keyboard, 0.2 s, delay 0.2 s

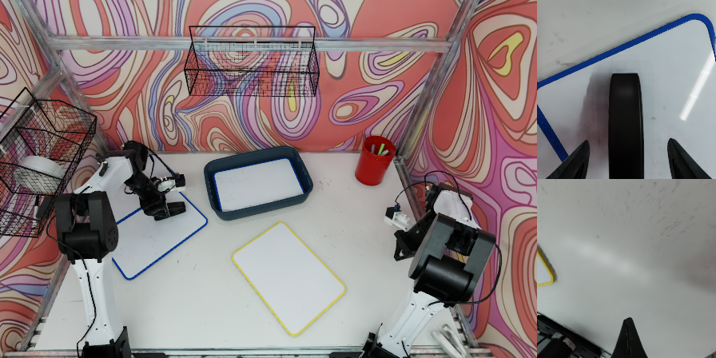R 365 813 404, -29 95 -10, 90 31 30, 0. L -345 831 590, 25 96 8, 36 -2 -93, 67. Camera 883, 0 76 65, 100 0 0

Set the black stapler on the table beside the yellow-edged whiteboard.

L> d1 f6 w1 x8
